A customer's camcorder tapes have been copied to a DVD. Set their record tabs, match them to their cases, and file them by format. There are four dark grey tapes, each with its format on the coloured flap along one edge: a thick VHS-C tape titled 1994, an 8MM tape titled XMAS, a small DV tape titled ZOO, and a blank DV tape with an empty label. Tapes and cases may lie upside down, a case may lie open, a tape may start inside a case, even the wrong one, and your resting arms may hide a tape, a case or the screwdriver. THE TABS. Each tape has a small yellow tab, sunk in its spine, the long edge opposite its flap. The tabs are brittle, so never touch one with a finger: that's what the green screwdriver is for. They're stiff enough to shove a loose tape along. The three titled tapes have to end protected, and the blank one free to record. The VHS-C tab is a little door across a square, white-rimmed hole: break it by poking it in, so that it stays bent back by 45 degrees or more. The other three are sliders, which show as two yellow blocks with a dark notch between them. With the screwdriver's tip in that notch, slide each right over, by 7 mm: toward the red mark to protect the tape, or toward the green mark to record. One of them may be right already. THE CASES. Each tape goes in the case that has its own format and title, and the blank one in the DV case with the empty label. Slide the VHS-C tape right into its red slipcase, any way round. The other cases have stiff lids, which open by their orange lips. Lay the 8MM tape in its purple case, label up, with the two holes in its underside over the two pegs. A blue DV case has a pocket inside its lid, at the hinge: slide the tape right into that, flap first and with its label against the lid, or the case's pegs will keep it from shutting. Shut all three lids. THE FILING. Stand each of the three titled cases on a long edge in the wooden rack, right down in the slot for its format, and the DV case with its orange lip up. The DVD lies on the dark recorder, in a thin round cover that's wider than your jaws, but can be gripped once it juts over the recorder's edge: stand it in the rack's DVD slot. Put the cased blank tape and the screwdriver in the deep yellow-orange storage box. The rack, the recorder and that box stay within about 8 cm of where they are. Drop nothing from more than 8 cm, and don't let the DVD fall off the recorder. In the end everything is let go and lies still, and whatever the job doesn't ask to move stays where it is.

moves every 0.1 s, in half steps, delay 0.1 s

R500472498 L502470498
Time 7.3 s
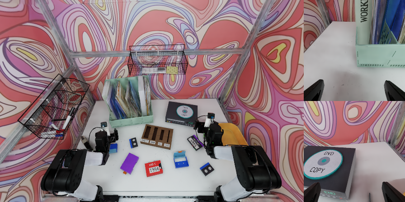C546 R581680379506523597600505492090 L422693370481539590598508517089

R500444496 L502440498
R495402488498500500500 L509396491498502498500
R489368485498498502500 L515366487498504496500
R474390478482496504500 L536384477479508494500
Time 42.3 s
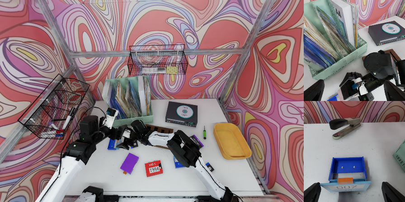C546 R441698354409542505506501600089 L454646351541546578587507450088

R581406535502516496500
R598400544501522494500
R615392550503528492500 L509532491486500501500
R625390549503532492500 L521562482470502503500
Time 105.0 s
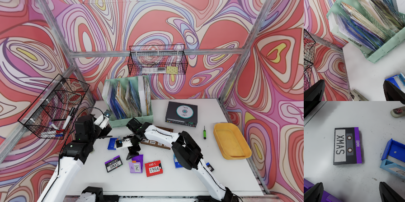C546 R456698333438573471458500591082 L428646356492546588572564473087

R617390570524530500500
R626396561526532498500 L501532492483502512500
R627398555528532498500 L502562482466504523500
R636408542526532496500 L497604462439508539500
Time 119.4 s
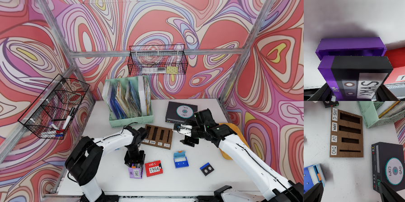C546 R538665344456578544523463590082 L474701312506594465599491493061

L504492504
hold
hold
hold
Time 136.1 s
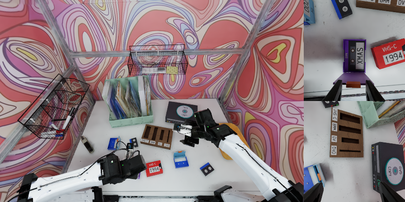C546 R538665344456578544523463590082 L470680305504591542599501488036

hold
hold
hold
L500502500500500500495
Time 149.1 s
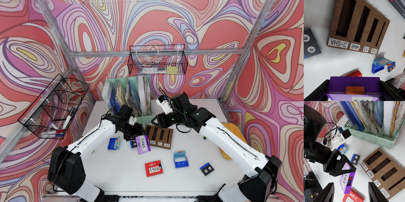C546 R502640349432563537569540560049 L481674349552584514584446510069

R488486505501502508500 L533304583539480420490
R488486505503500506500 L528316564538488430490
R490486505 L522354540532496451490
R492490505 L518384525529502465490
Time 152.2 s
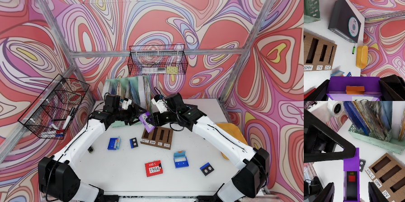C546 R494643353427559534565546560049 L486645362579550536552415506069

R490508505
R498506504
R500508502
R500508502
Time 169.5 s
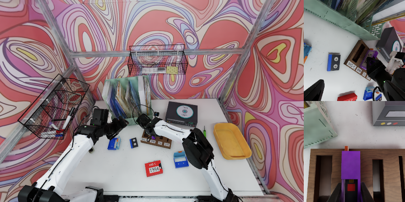C546 R501699371512585552597502475022 L455662354537576554574441532088

R509506487
R509506487
R507508487
R507508487
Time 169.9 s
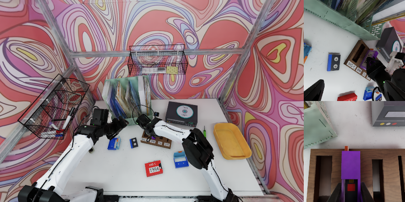C546 R501699371513584552597501474022 L455662354537576554574441532088

R507508487494500499490
R507508487494500499490
R507508487494500499540
R507508487494500499540
R505504490494500499540
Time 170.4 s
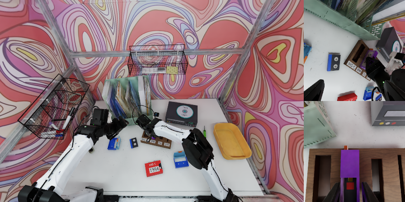C546 R502700370514585552597500474045 L455662354537576554574441532088

R498494496498500502531
R496490500500500502525
R494490503500500504510
R494490503
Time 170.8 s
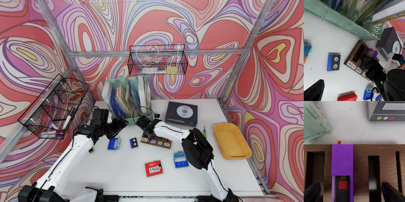C546 R503701369515586549597498474089 L455662354537576554574441532088

R494488505
R495488506
R497488506
R498492504
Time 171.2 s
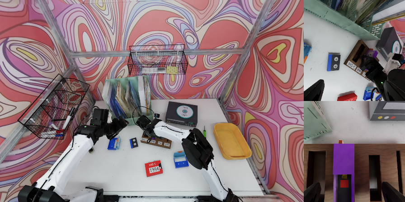C546 R502700369514586549597499474089 L455662354537576554574441532088

R498478496
R497460490
R492436479500496498500
R487418469500490496500
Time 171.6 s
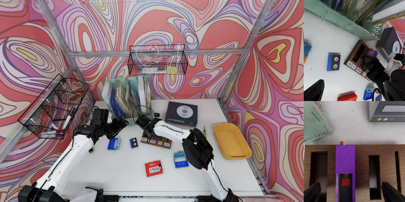C546 R502699369514586549596499474089 L455662354537576554574441532088

R480402450497472488500
R476394434494456478500
R474384412491434467500
R475380396486416455500
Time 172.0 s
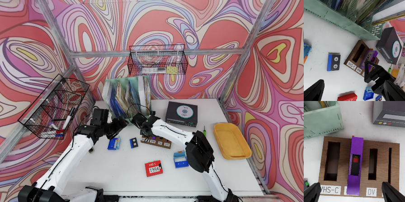C546 R497686362512586549599494487089 L455662354537576554574441532088

R488402387481404447500
R500426388477400444500
R513478394469400440500
R516516402461400441500
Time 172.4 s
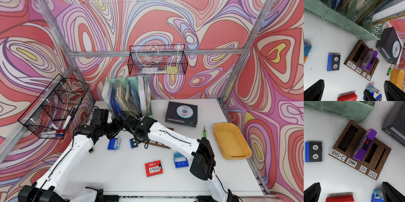C546 R491672344509588546588472538089 L455662354537576554574441532088

R514550408455400444500
R514572410451400446500
R518586406447398448500
R520592404444398453500
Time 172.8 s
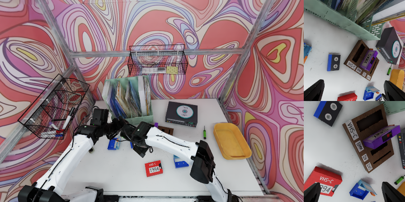C546 R492680332513594532552466578089 L455662354537576554574441532088

R522590402440398457500
R526590401438398459500
R526580411443410467500
R527570419449422470500
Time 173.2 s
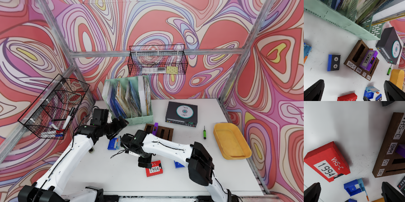C546 R494691319519597515505484599089 L455662354537576554574441532088

R521548444462448479500
R517530464475468486500
R518522476483482489500
R520518480487490489500
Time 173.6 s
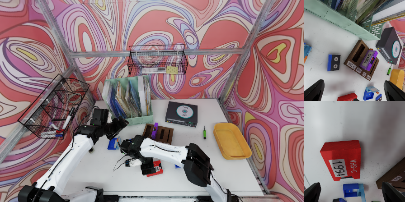C546 R494694314522597508485495599089 L455662354537576554574441532088

R521518482489494489500
R519516482491496491500
R517514486491496491500
R511510489493498493500
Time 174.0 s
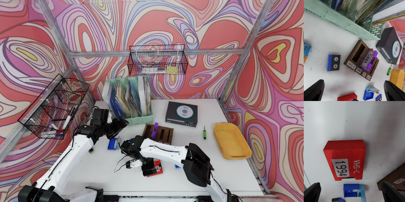C546 R496696313523597506483498598089 L455662354537576554574441532088

R505506494
R504502498
hold
hold
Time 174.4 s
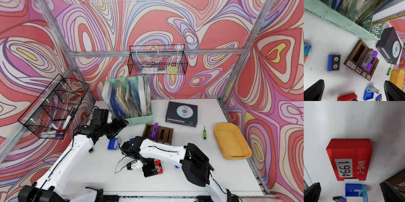C546 R497697312526596504482501598089 L455662354537576554574441532088

hold
R502520500502498500500
R504544498
R506560501
R499562510506500505500
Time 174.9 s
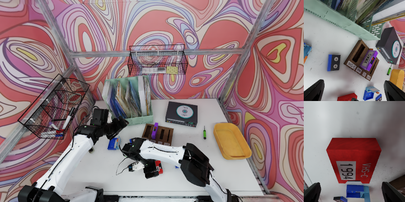C546 R500702310530595502482504598089 L455662354537576554574441532088

R489552517507500509500
R487544517507500509500
R485528517507500509500
R487516515507500507500
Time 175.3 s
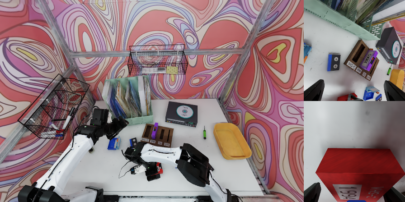C546 R500708310529596503481503598089 L455662354537576554574441532088

R489508515506500505500
R491506515505500506500
R493504513
R495504512
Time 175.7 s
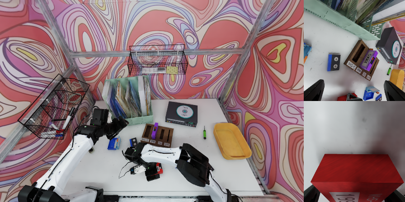C546 R499709310527596503481502598089 L455662354537576554574441532088

R495502508
R497502506
R501500506
R500500504
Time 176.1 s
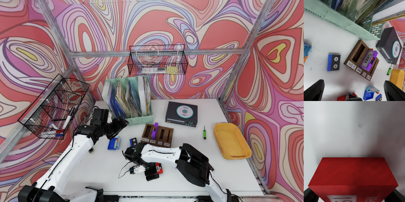C546 R498710311525597504480501598089 L455662354537576554574441532088

hold
hold
hold
R502500502500502500460
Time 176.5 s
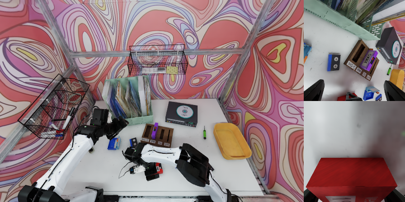C546 R499710311525597505480500598089 L455662354537576554574441532088

R502500502500502500460
R502500500500502500460
R500500498500502500460
R500500498500502500460
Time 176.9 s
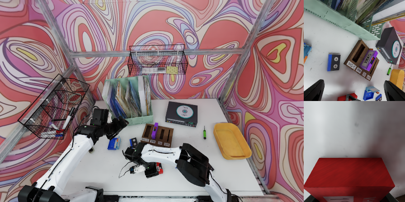C546 R499710312525597505480500598066 L455662354537576554574441532088

R500500498500500500460
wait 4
R500482498 L476490496506494499500
R500464500 L451482492510486499500
R511452515500498500490 L416470479516472499500
R521440530500496504490 L393464467522464498500
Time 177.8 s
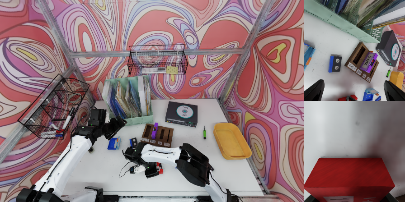C546 R499709311527596505480501598066 L449660354533573559572439535088

R528462546501494506490 L386464456524460500500
R533482551503490508490 L387468452522458500500
R521486536503490508490 L410480456518466502500
R506486520505490508490 L428492460514472503500
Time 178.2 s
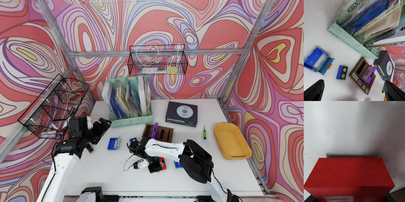C546 R505709317527596503481503598066 L432653348519564574563434540088

R489476513505492510490 L462506475506484501500
R489474509507494509490 L483512487500492502500
R489474507505494510490 L496512496
R489474507505494510490 L498512498
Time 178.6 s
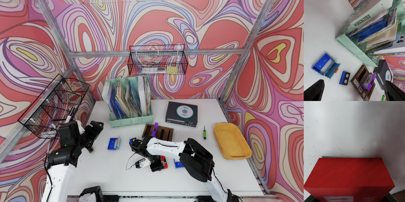C546 R506709318527596503479503598066 L426651344511560579560432543088

R491476507505496508490 L498514498
R494482505 L498514498
R498492502 L500512498
L500508498
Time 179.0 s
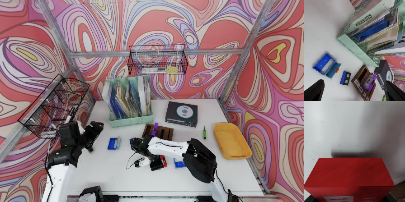C546 R505706319523597505477500597066 L425652344511561578560433544088

L498502500
hold
hold
R498496500496502518490
